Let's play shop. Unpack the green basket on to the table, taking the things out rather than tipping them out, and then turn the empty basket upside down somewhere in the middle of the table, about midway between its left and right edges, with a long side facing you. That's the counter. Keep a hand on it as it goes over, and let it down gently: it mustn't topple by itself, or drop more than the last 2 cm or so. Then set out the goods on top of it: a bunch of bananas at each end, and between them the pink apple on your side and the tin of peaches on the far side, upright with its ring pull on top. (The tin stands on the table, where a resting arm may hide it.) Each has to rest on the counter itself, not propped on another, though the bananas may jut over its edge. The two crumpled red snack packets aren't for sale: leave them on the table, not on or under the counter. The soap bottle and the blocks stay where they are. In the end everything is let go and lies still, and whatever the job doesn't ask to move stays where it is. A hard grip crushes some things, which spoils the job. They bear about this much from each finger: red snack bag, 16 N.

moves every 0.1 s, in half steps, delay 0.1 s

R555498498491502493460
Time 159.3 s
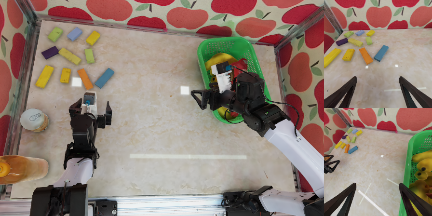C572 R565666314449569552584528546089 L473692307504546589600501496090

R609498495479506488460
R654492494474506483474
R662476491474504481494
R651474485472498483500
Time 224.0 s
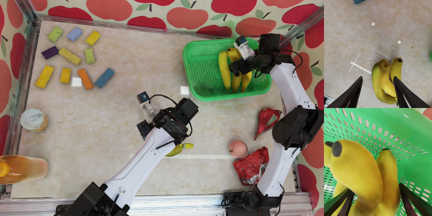C572 R624699360493591541585483550088 L523680286486595529585496553065

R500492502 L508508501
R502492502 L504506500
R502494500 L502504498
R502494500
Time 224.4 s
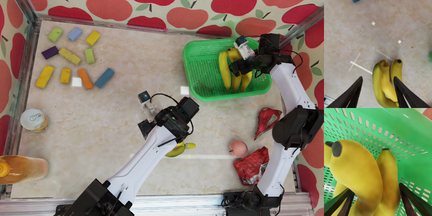C572 R624699360493591541585483550088 L524681287486595528585496553065

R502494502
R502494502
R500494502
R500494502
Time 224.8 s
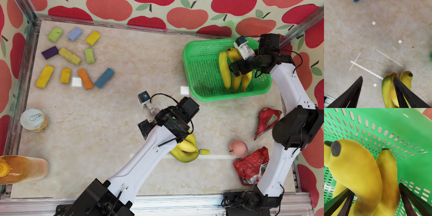C572 R624699360494591541585483550088 L524681287486595528585497553065

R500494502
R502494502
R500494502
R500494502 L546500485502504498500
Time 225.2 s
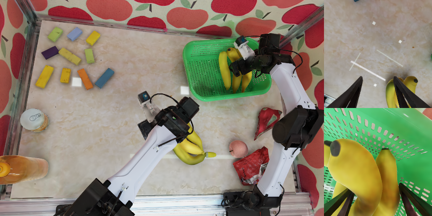C572 R624699360494591541585483550088 L524681287486595527585497553065

R500494502 L590500472502506498500
R500494500 L615500463502508496500
R500496500 L607500464
L563500475
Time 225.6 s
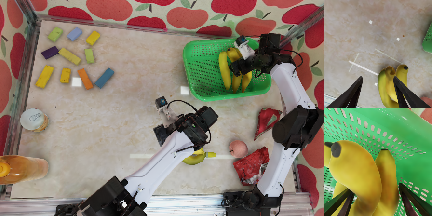C572 R624698361494591541585483550088 L540681282490595529588495547065

L536500486502494502500
L507500495502494502500
L494500499502496504500
L489498505
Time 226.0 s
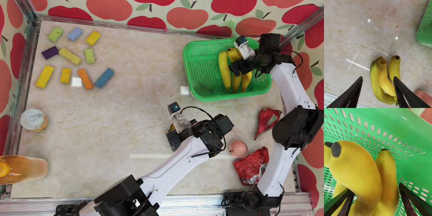C572 R624698361494591541585483550088 L548682279491595529588494548065

L491498505
L491498505
L491500505
L491502505
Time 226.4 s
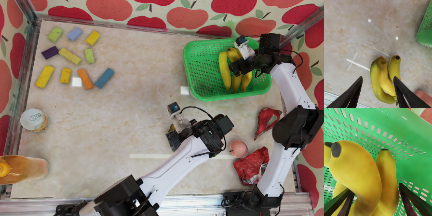C572 R624698361494591541585483550088 L547681279491595529587494548065

L494502503
L496502502
hold
hold
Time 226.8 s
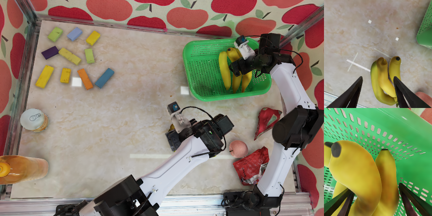C572 R624698361494591541585483550088 L547681279489595530587495549065

hold
hold
L504540500
L510578503
L512600503
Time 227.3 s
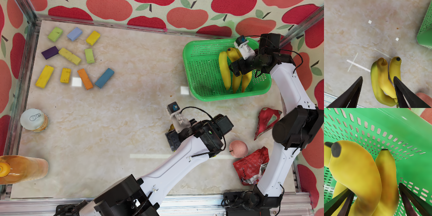C572 R624698361494591541585483550088 L547683279489595529587495549065

L515602506
L519568510505500493500
L521540512505500489500
L521518510505500491500
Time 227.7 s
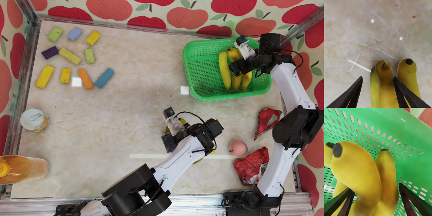C572 R624698361494591542585483550088 L546698279485595527587499549065

L515508508505500493500
L510506503
L506506503
L504506500
